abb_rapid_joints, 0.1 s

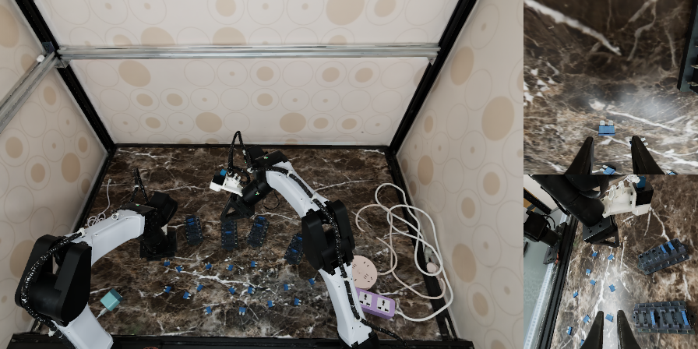R joints 27 132 119 -72 -55 -48, 352 28 161, -32 76 -57, 88 1 -48, 14. L joints -17 102 62 -50 0 -27, 291 217 38, 1 0 -100, 17 -98 0, 34. Camera -100 -74 929, 62 -1 -79, -2 -100 -1
T_ROB_R: MoveAbsJ [27.3,131.7,119.0,-71.7,-55.0,-47.5], vmax, fine, tool0;
T_ROB_R: g_MoveTo 13.5;
T_ROB_L: MoveAbsJ [-16.7,102.1,62.2,-49.7,-0.2,-26.8], vmax, fine, tool0;
T_ROB_L: g_MoveTo 34.0;

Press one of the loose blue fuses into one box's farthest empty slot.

T_ROB_R: MoveAbsJ [27.3,131.7,119.0,-71.6,-55.0,-47.5], vmax, fine, tool0;
T_ROB_L: MoveAbsJ [-15.9,102.4,60.6,-46.1,-0.1,-25.5], vmax, fine, tool0;
T_ROB_L: g_MoveTo 33.7;
